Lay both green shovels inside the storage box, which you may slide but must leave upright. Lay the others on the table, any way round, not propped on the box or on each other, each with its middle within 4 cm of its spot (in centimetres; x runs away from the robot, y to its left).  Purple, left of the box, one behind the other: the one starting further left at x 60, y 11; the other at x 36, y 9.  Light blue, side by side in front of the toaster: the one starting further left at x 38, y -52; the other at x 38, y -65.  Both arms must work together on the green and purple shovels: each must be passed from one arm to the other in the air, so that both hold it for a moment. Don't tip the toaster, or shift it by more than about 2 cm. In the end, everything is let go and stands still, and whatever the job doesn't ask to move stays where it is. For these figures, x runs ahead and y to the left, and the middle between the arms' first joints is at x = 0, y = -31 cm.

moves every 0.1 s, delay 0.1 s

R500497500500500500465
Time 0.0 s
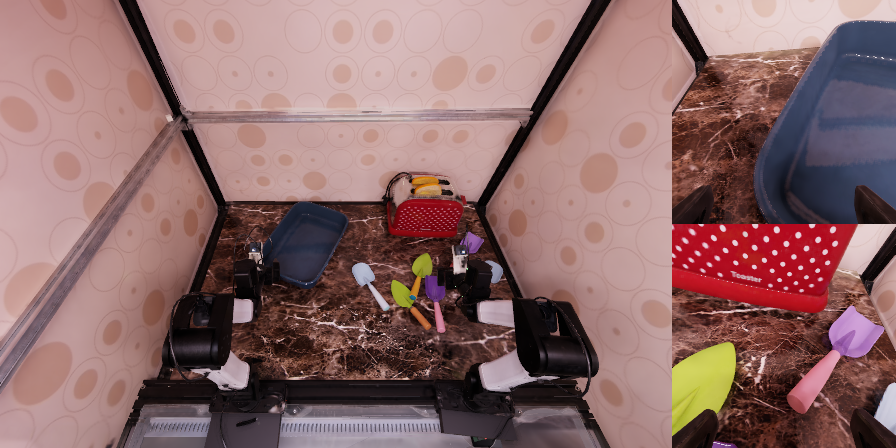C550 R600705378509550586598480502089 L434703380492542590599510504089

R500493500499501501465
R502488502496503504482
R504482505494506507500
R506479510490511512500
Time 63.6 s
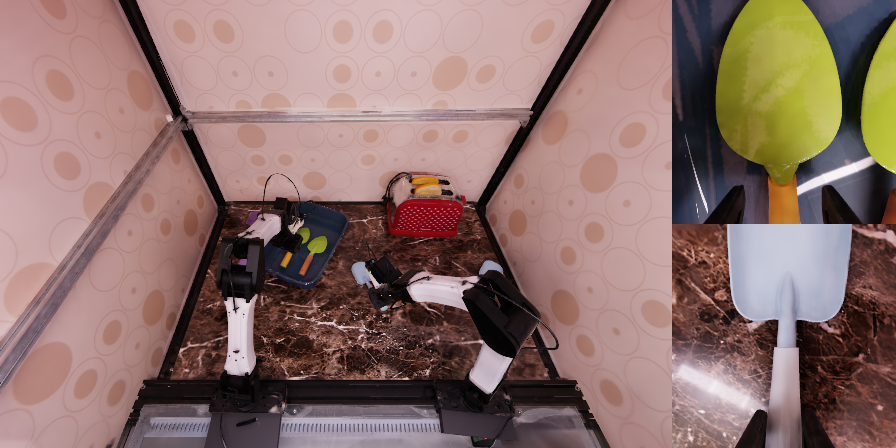C550 R534722355483593532589501545022 L457720403511597524592500460048

R507477491496500497490 L499466492
R506470492497500498490 L498441493
R503465496 L498420495
R499468502 L498415492
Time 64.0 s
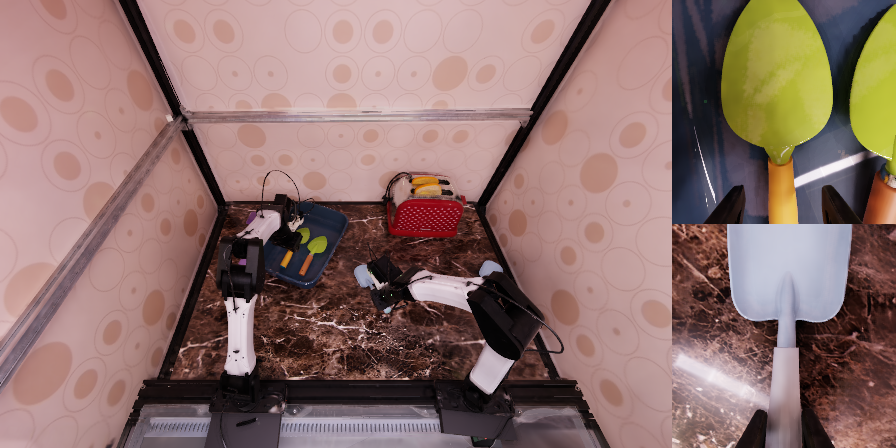C550 R537720352487595527589500545022 L457714402510597521592499460048

R496473505503500503490 L497421487
R495479505503500503490 L497444482
R495482505503500503490 L497466482496500501500
R494481507504500503490 L498482482496500501500
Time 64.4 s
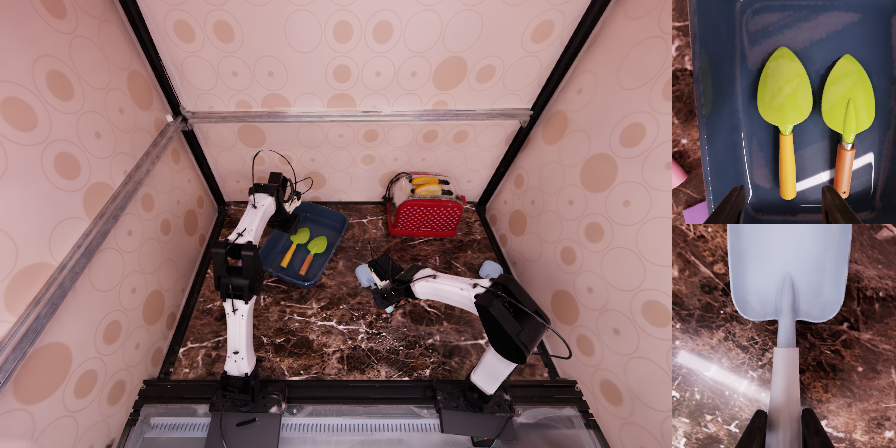C550 R537717351488596526589499545022 L457693404511596525592500460048

R493481508504500504490 L498487487
R494483508504500503490 L499489491
R496488505503500502490 L499488494
R498495502 L499488495
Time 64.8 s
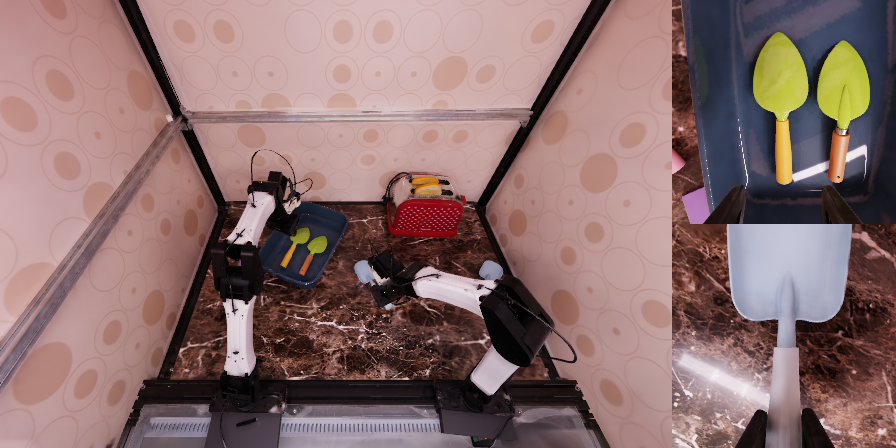C550 R536713353485595528589500545022 L456692401510597521592499460048

L499488496
L499488496
L499488497
L499491498
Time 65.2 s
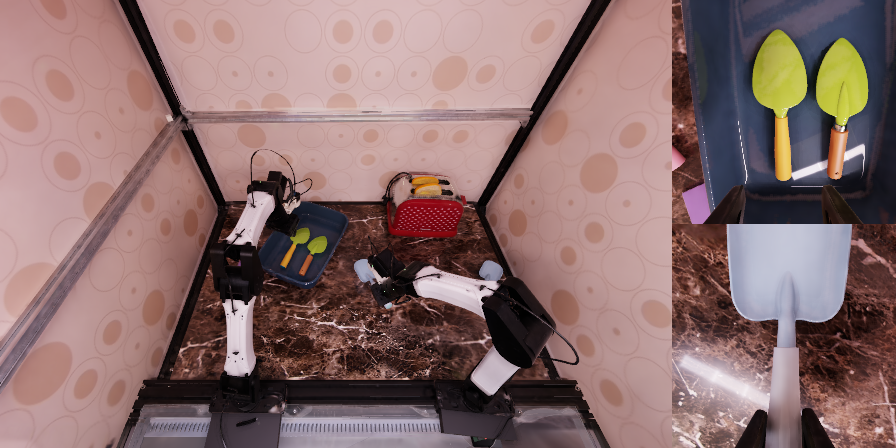C550 R536712353485595529589500545022 L456691400510597521592499460048

L500496499
L500502500
L500504500
L500504500
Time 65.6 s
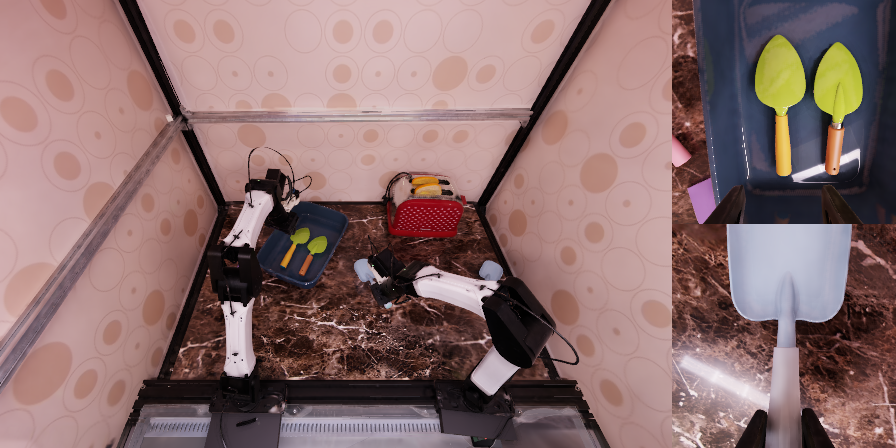C550 R536712353485595529589500545022 L456688400510597523592500460048

L500504501
L500504501
L500504501
L500504500
L500504501
L500504500
R507501501500503500490 L500503500
R514500503500506500490 L500503500
R534499507500513500490 L500503500
R554497510500520500490 L500503500
R572497512500526500490 L500503500
R578498512501529500490 L500503500
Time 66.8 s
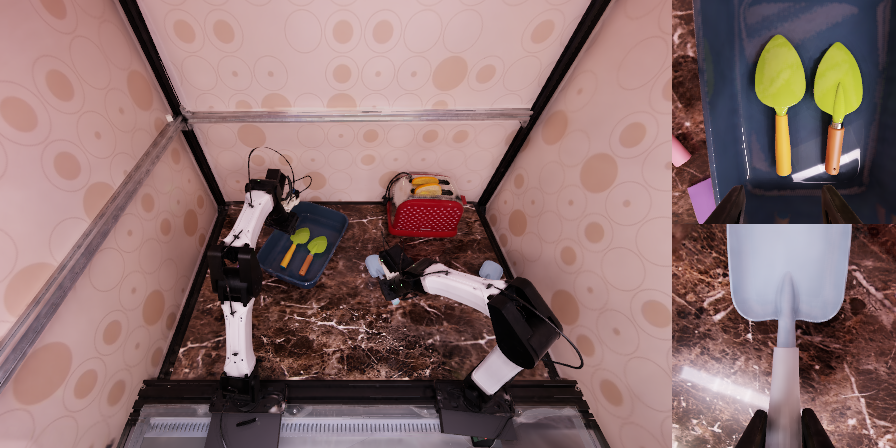C550 R546711358489594531595500532022 L456688400510597523592500460048

R567509509500525499490 L500503500
R553521506499520499490 L500503500
R530529503499512500490 L500502501
R513534501500506500490
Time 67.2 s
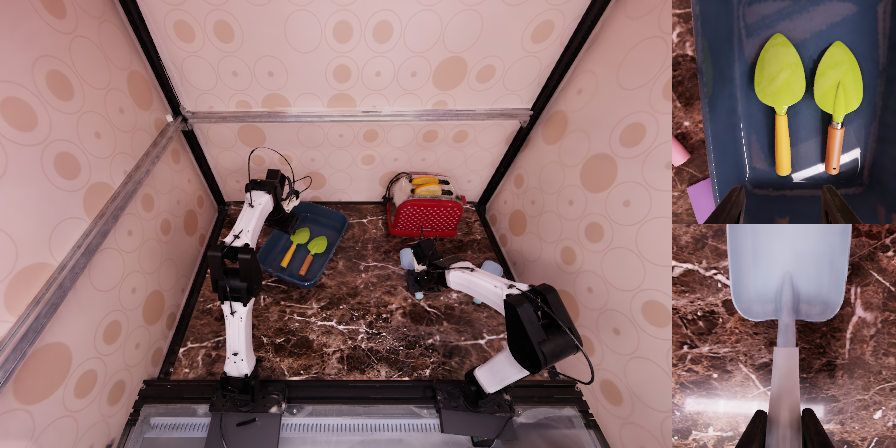C550 R568713363499594534600500504022 L456688400510597523592499460048

R504531499
R501524498
R501514499501500500527
R501509499501500500527
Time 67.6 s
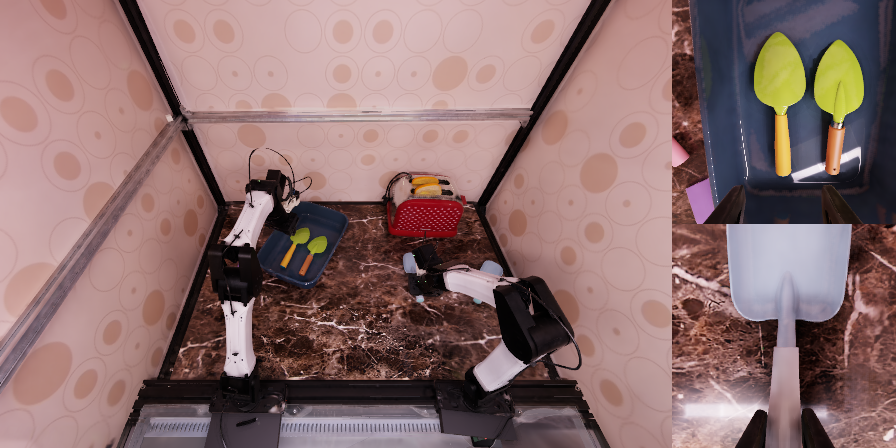C550 R570720363500594533600500501024 L456689400510597522592499460048

R502510496499500500522
R503511492
R503508489497500499500
R502505488496499499500
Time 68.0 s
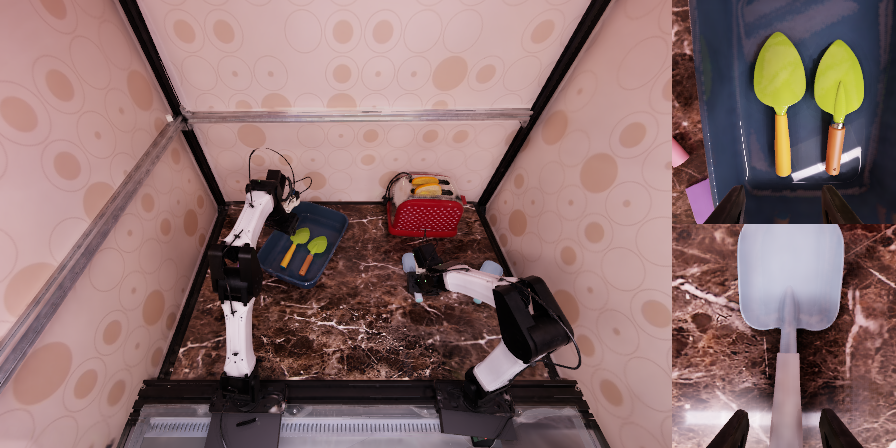C550 R569719365499593536600501501047 L456689400510597522592499460048

R502487487497500499500
R503470487
R507452487498502500500
R511440490500503500500
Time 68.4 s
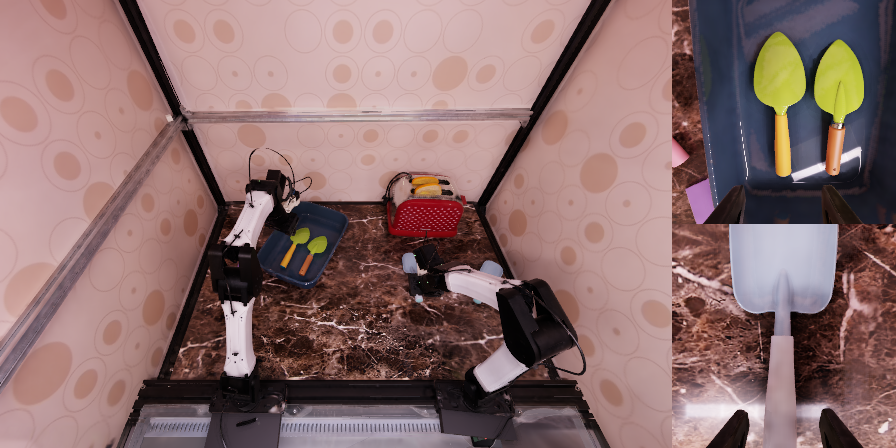C550 R570716363500594534600500500047 L456689400510597522592499460048

R527455489498509500506
R543474485495514499506
R564498483493521499500
R574509485494525499500
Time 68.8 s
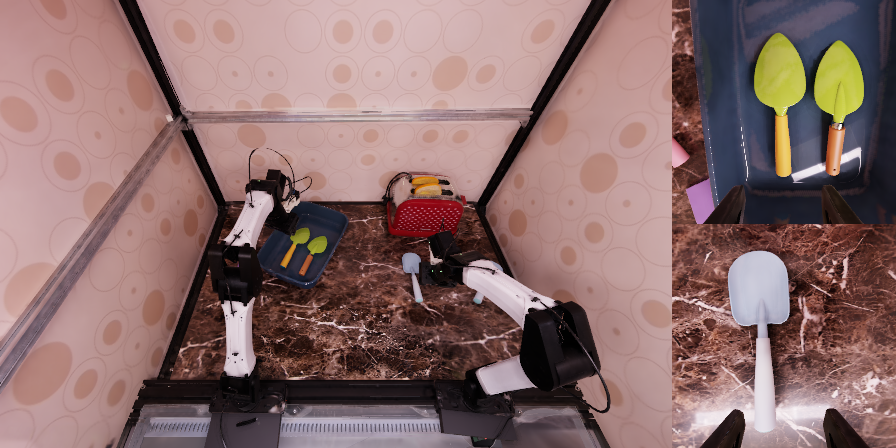C550 R579702363503593536599501490053 L456689400510597522592499460048

R581513487496528500500
R582516487496529501500
R574515490498526501500
R565517494499523501500
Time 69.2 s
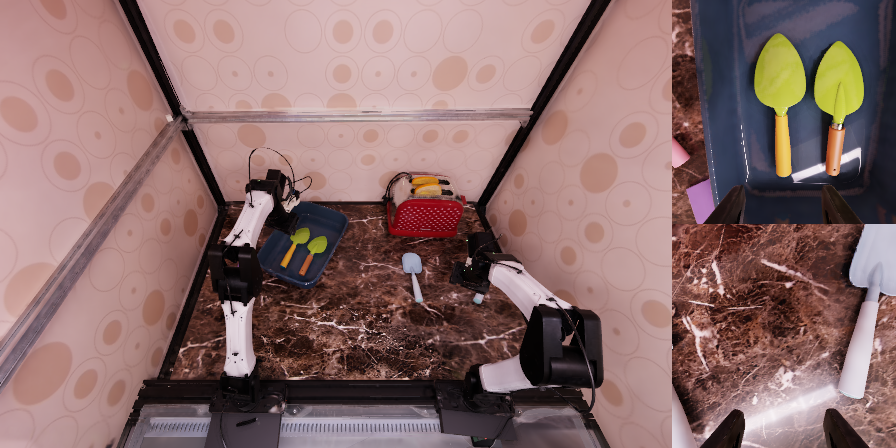C550 R607704360515594530590500457053 L456689400510597522592499460048

R547515496499516501500
R535512499499512501500
R519505501500506501500
R509501504501503501500
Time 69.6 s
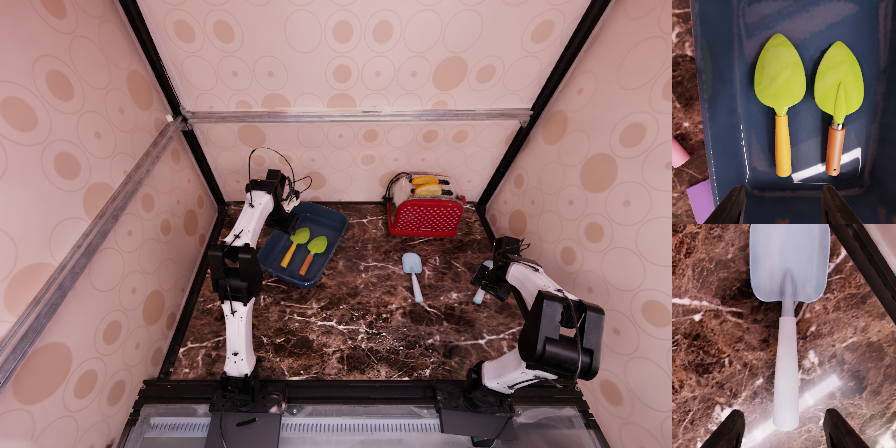C550 R624709358520595524580498439053 L456689400510597522592499460048

R503498504
R501499503
R500499502
R500499502
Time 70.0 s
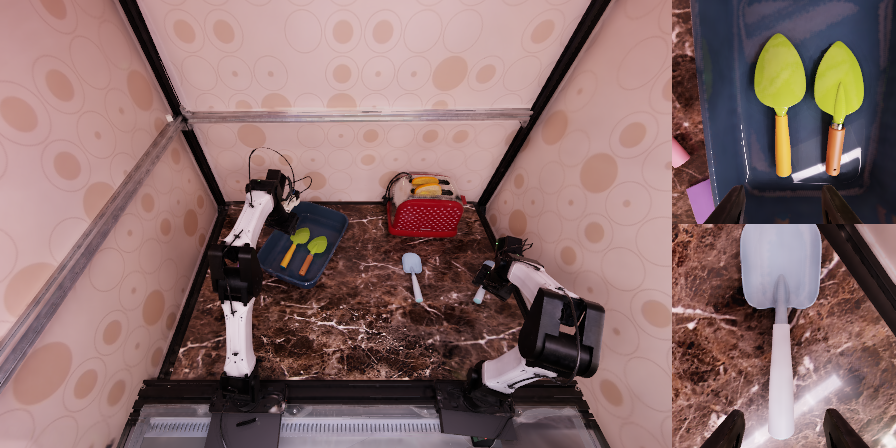C550 R625709359520595524579499438053 L456689400510597522592499460048

R500500502
hold
hold
hold
hold
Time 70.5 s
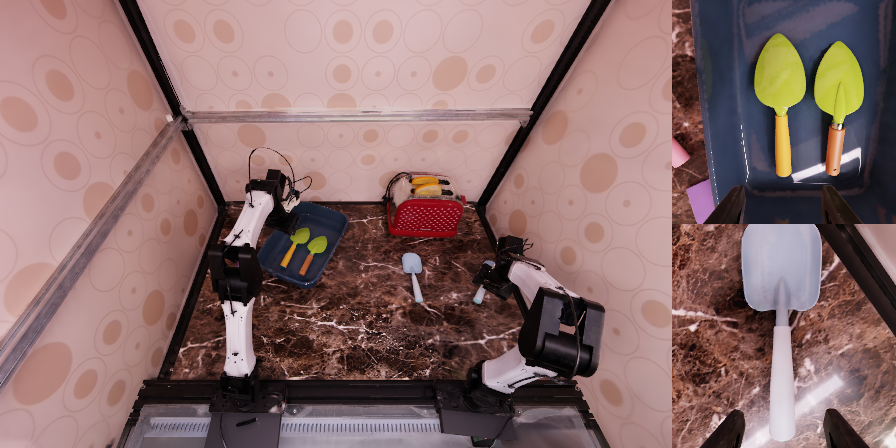C550 R625709359520595525579500438053 L456689400510597522592499460048

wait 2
R500505500
R500511501
R499523501
R498534499
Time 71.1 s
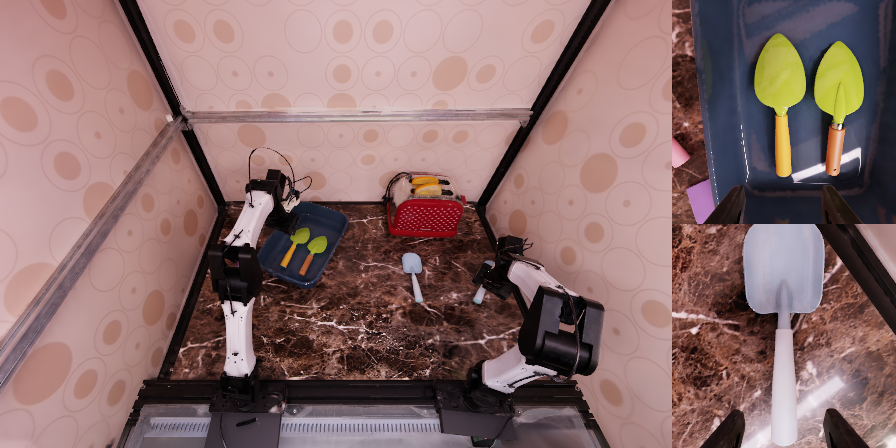C550 R625710360520595525579500438053 L456689400510597522592499460048

R497538496
R498536497
R499524500
R499516501
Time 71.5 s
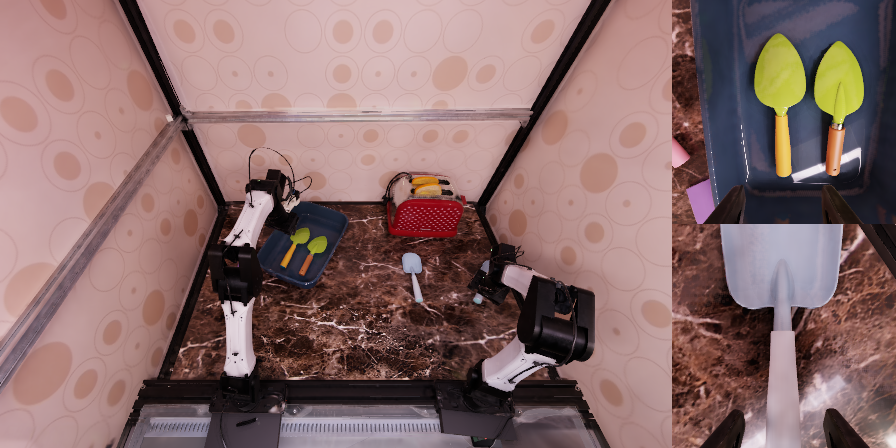C550 R625721360519595523578500438053 L456689400510597522592499460048

R498509499501499499460
R498507496500499499460
R497507494499499500466
R497507493498499500478
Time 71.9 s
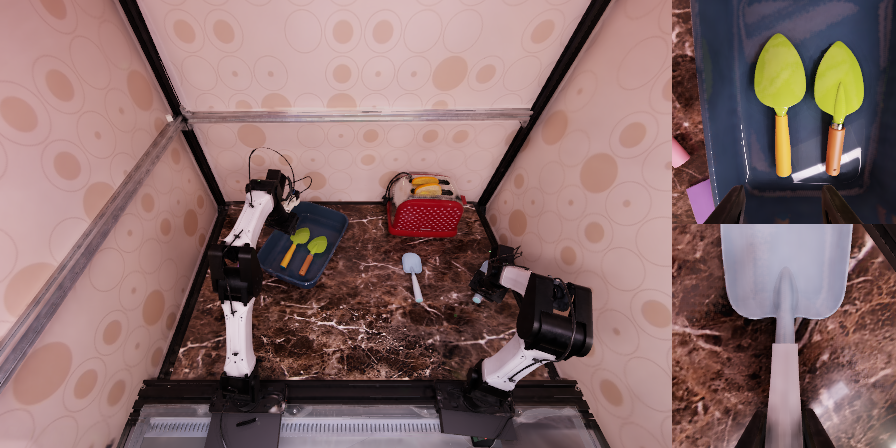C550 R626722361520594526578501438022 L456689400510597522592499460048

R497507493498499500479
R496507492498499500479
R497503492
R497499491497499501490
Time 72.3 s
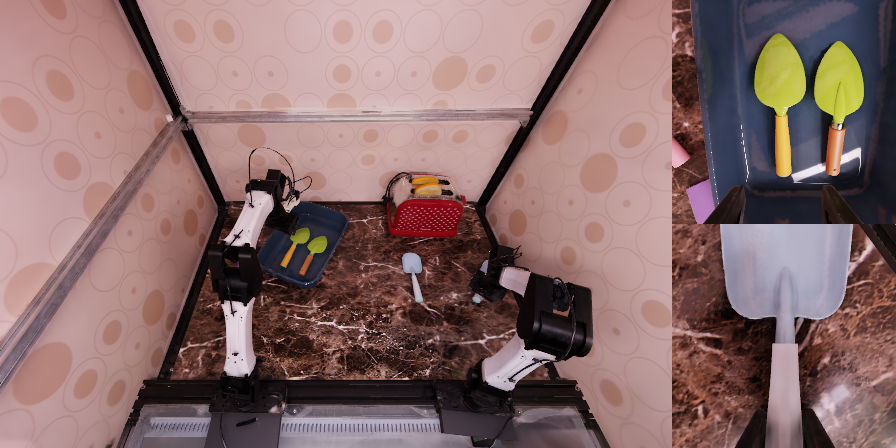C550 R626722362521594528578501438022 L456689400510597522592499460048

R496485491496499501490
R496471491496500501490
R497458493497500501490
R499449499
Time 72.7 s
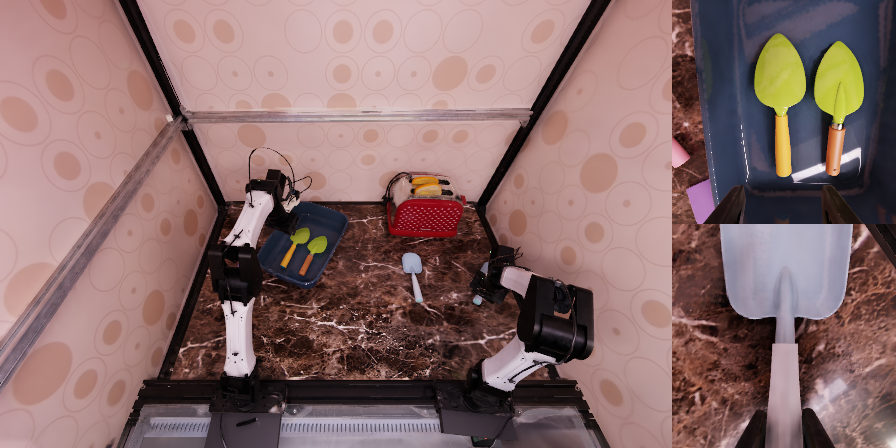C550 R625720359519595524578499438022 L456689400510597522592499460048

R500456503
R500469501
R499482499
R499487500
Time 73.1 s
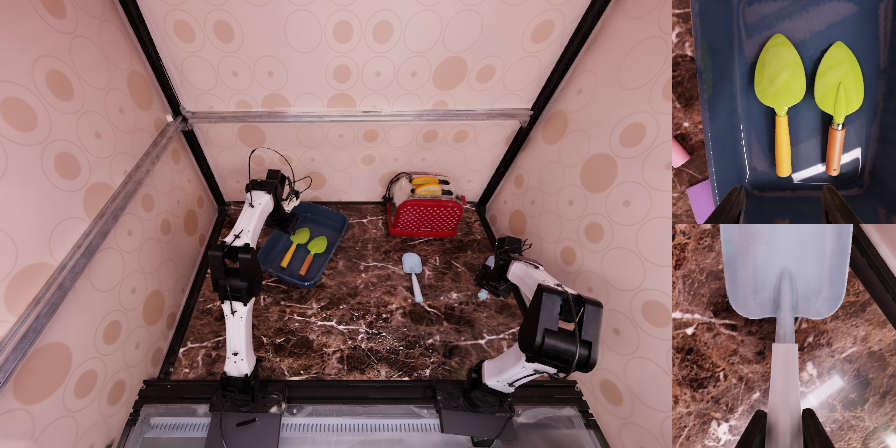C550 R625711359519595523578499438022 L456689400510597522592499460048

R501486504
R502485506504499498490
R502484507504499498490
R502485507504499498490
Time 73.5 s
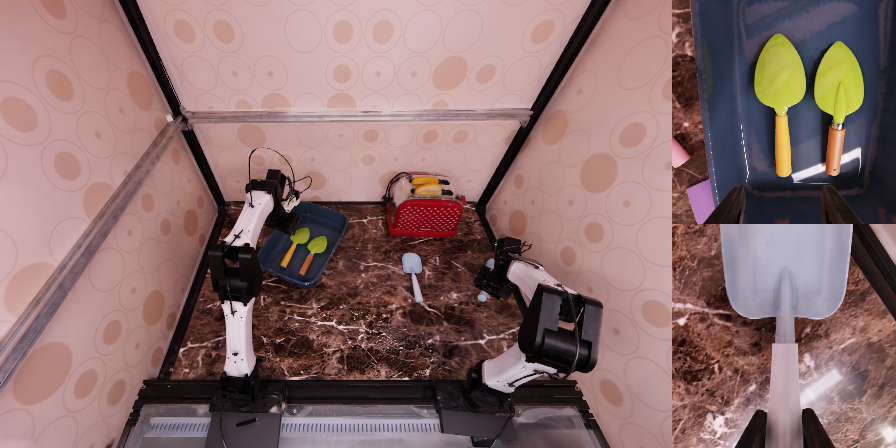C550 R625712358518596521578499438022 L456689400510597522592499460048

R502485507504500498490
R502489506503500499490
R501495503
hold
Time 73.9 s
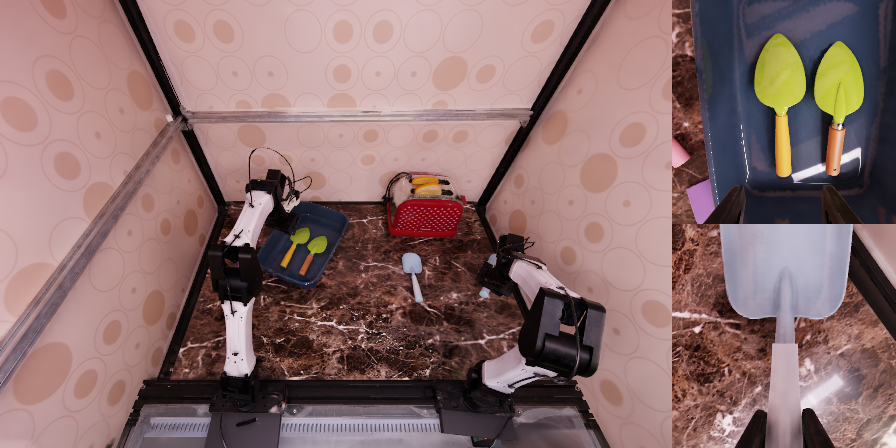C550 R625708360520595525578500438022 L456689400510597522592499460048

R499502499
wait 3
R494502500500495500490
R489502501500490500490
R473504502499476500490
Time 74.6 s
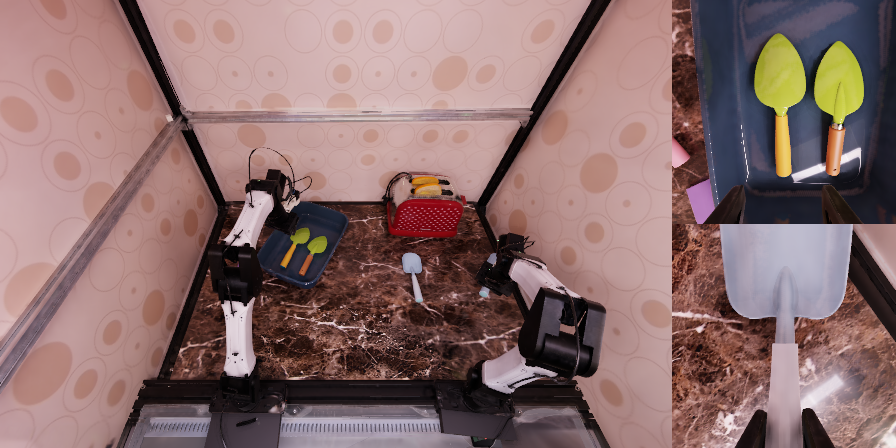C550 R625707360519595525579500439022 L456689400510597522592499460048

R459506503499464500490
R449513503500455500490
R446519505501452501490
R458527506501460501490
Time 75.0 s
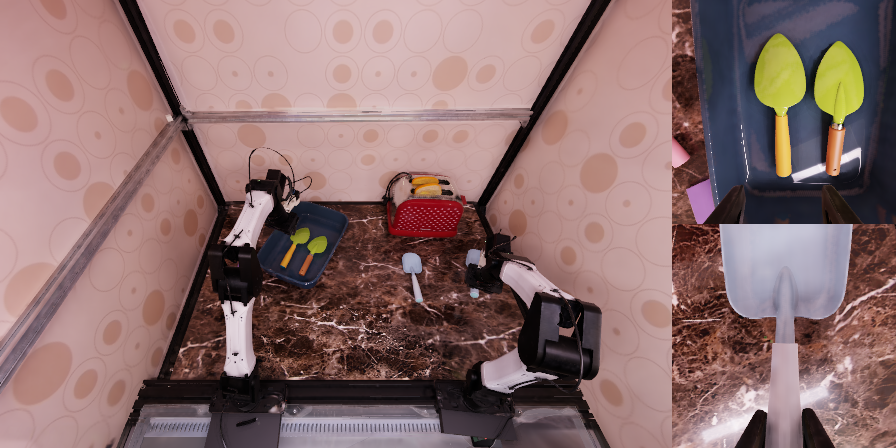C550 R613709361511595528595499468022 L456689400510597522592499460048

R469532508502469500490
R483533507502481500490
R491534504501489501490
R496525502501495501490
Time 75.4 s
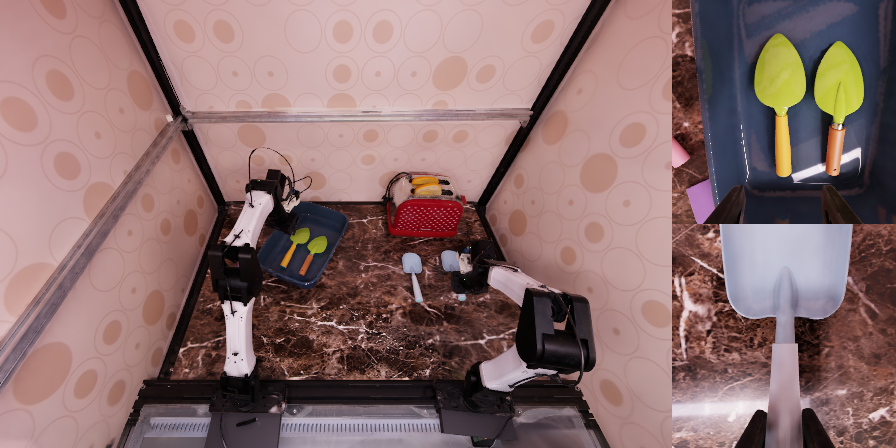C550 R603717362502595531600498497022 L456689400510597522592499460048

R498518503502497501490
R498513501501498501527
R498511499500498502527
R497511497499499502522
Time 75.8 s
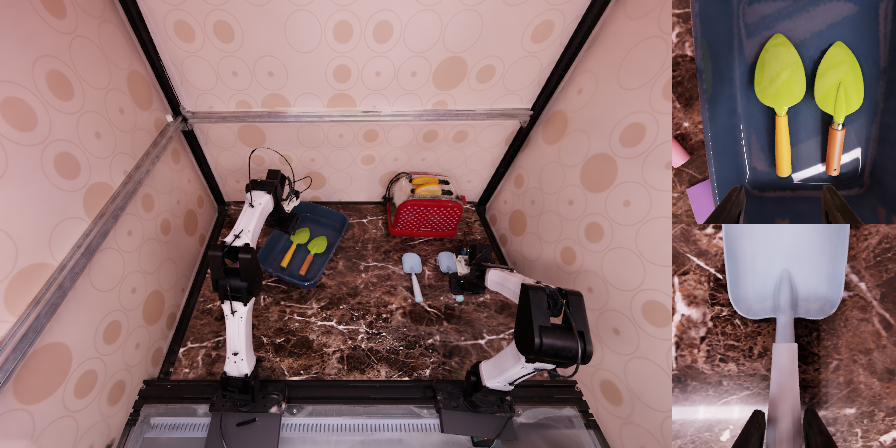C550 R603719364502594534600498500036 L456689400510597522592499460048

R497512494497499502500
R497509493497499502500
R497506492497499502500
R497489490497499502500
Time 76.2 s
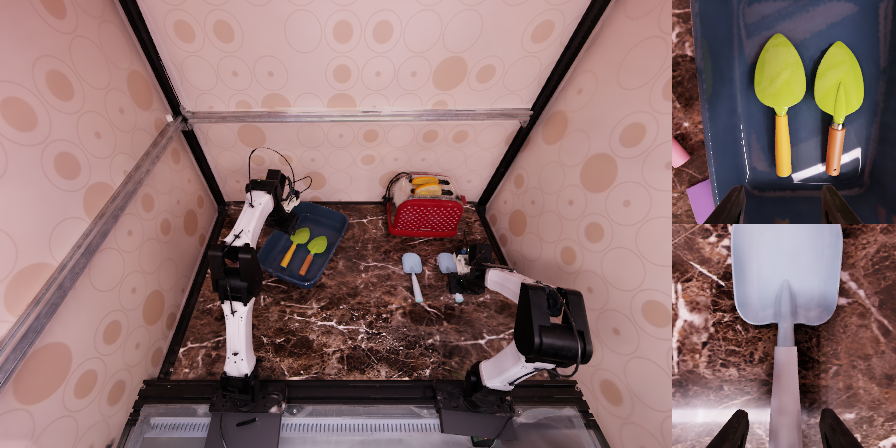C550 R603719365502594535600498500047 L456689400510597522592499460048

R498473489497499502500
R498451489
R499435492
R498443490
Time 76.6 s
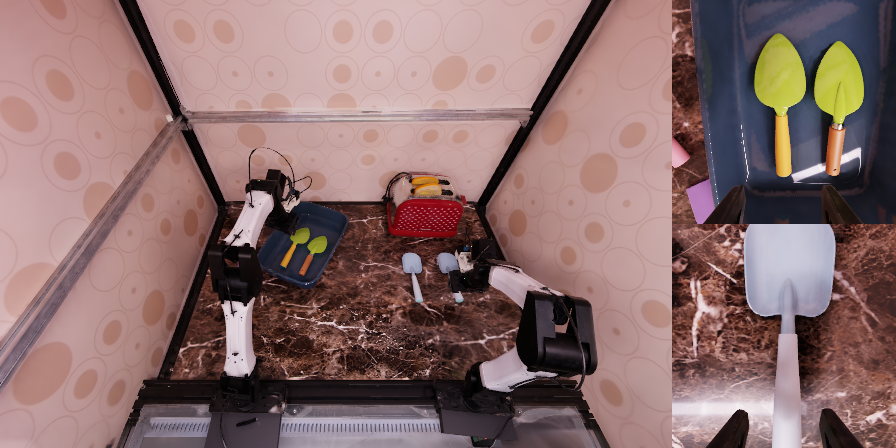C550 R603710364501594534600498501047 L456689400510597522592499460048

R497459484495499502500
R497484482493499502500
R497496485493500502500
R498500489495500502500
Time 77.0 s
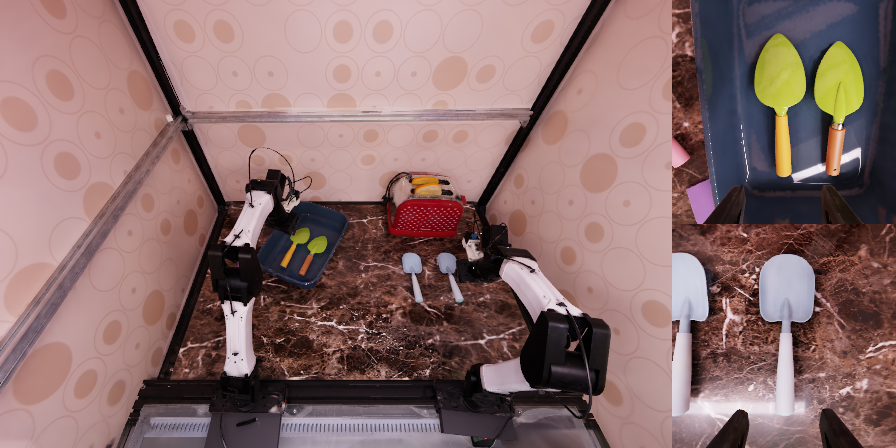C550 R603697363501594535600498501047 L456689400510597522592499460048

R499498494
R500497497
R499496499
R500496500
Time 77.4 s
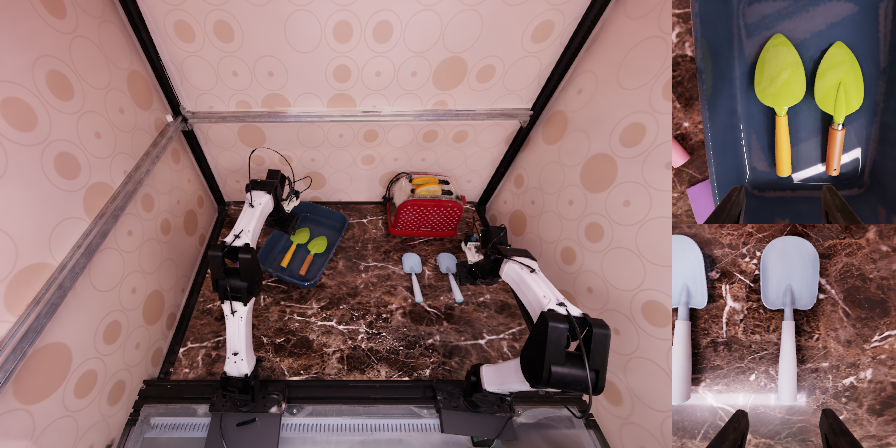C550 R602697361500595531600499501047 L456689400510597522592499460048

R500497500
R500498500
hold
hold
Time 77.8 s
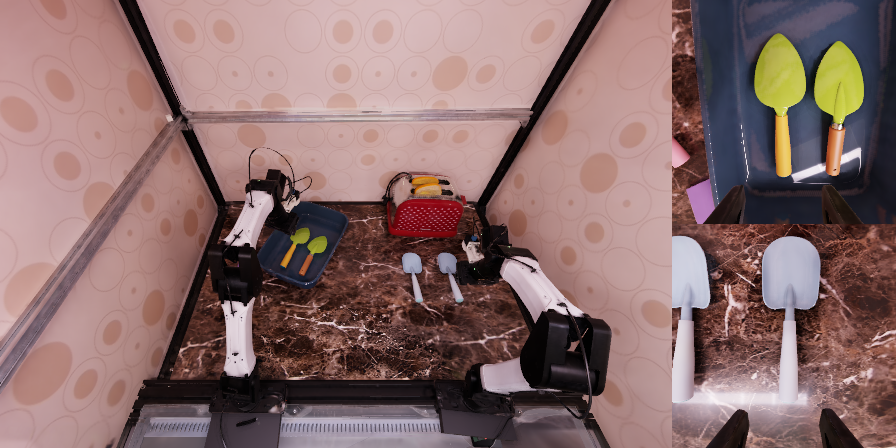C550 R602697360500595531600500501047 L456689400510597522592499460048

hold
hold
hold
hold
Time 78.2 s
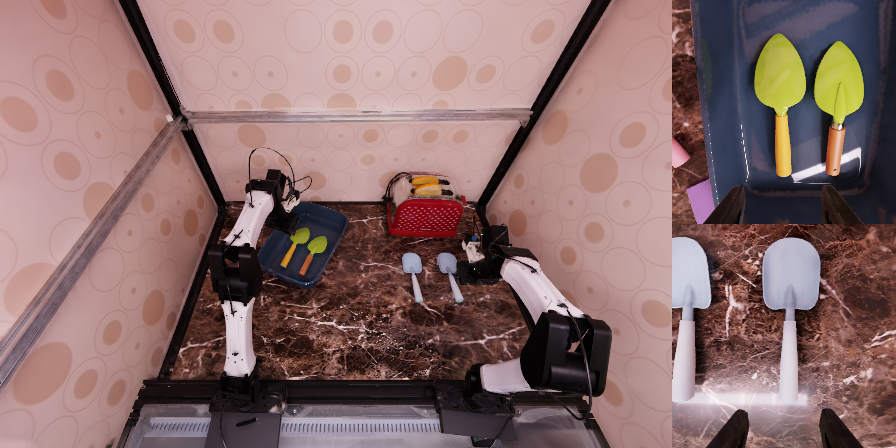C550 R602697360500595532600500501047 L456689400510597522592499460048

hold
hold
hold
hold
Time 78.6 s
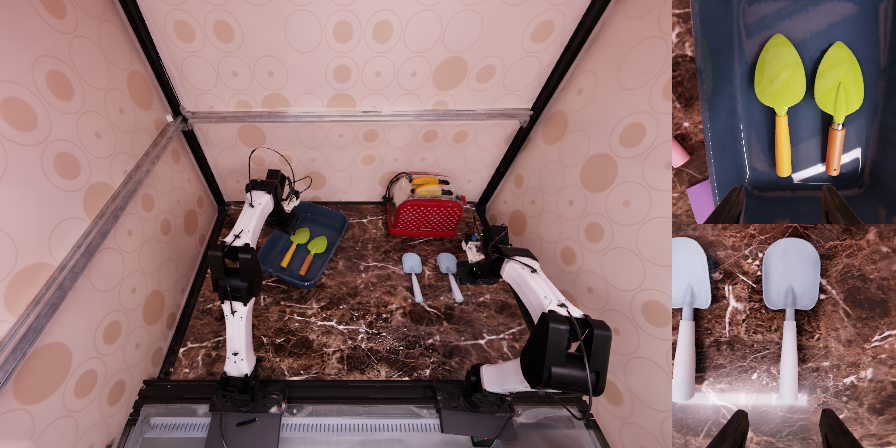C550 R602697360500595532600500501047 L456689400510597522592499460048

hold
hold
hold
hold
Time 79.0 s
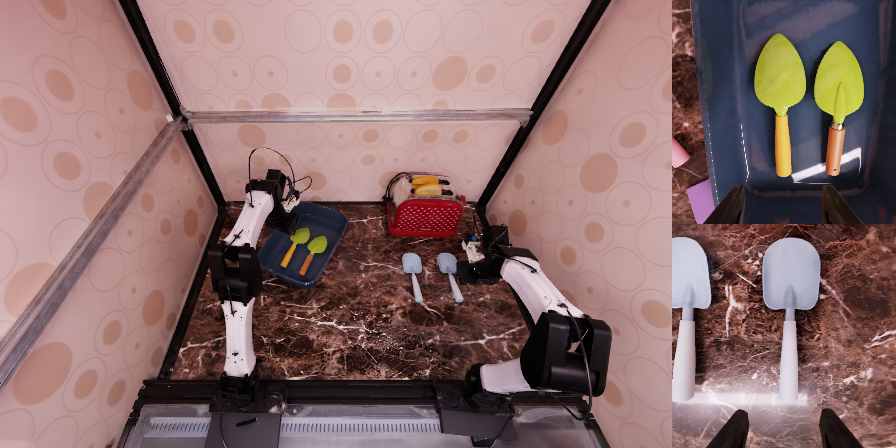C550 R602697360500595532600500501047 L456689400510597522592499460048

hold
hold
hold
hold
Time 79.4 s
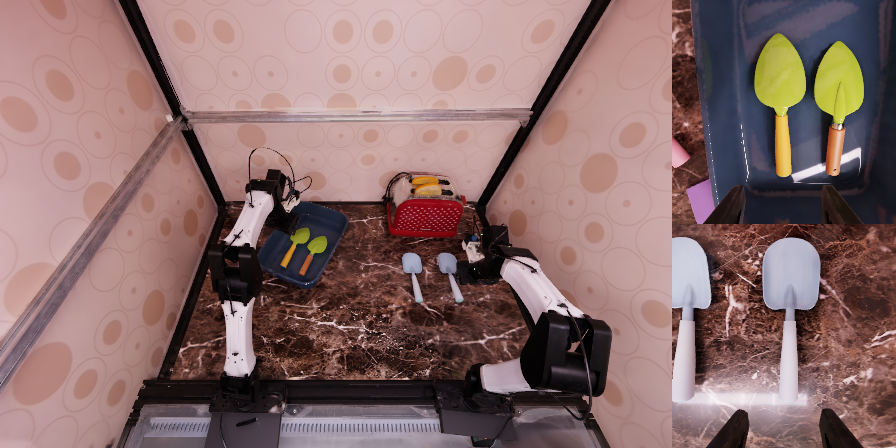C550 R602697360500595532600500501047 L456689400510597522592499460048

done
